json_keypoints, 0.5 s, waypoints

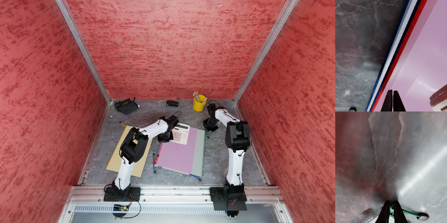R 423 -262 14, 0 6 -100, -85 -53 -3, 4. L 323 66 32, 3 7 -100, 12 -99 -6, 0. Camera -110 50 921, 62 -1 -78, 0 -100 1
{"right": {"points": [423.1, -269.3, 133.7, 432.9, -255.3, 14.3, 412.5, -268.0, 13.6]}, "left": {"points": [319.0, 57.8, 151.5, 324.3, 55.9, 31.2, 321.9, 75.7, 32.5]}}

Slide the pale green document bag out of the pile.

{"right": {"points": [418.3, -279.0, 138.6, 424.7, -274.6, 18.4, 407.7, -285.2, 18.8]}, "left": {"points": [316.5, 59.9, 141.4, 318.2, 61.6, 21.0, 315.5, 81.3, 22.9]}}
